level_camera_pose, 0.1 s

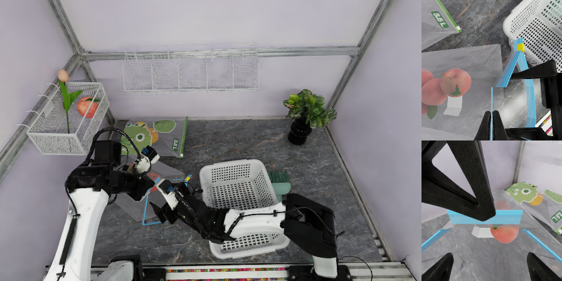R -168 699 346, -76 25 59, 61 0 79, 85. L -199 644 359, 39 82 41, 79 -7 -61, 1. Camera 875, 0 77 64, 100 1 0
R458675336424525559561500579085 L450661340539582541579493439001

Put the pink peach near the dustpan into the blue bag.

R464666333424524560561499579086 L450661340539582541579493439000
